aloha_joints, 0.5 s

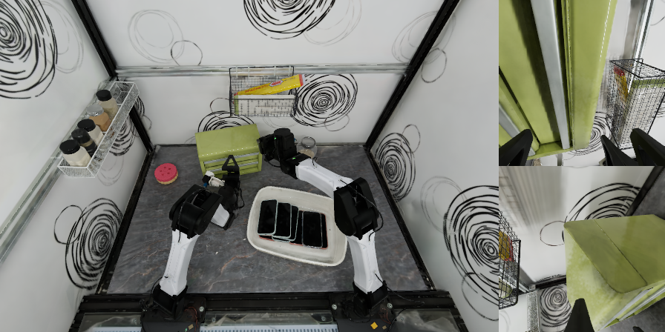R joints 28 126 102 5 -3 91, 571 11 211, 81 49 -32, -29 -14 -95, 0. L joints -27 130 54 89 -26 -84, 502 125 148, 98 -1 19, -19 0 98, 94. Camera -126 64 887, 64 -1 -77, -2 -100 0
[-0.469, 2.269, 0.937, 1.551, -0.462, -1.467, 0.99, 0.490, 2.198, 1.784, 0.087, -0.054, 1.586, 0.00]

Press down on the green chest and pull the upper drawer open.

[-0.469, 2.267, 0.939, 1.534, -0.465, -1.469, 1.00, 0.501, 2.322, 1.942, 0.113, -0.057, 1.642, 0.00]
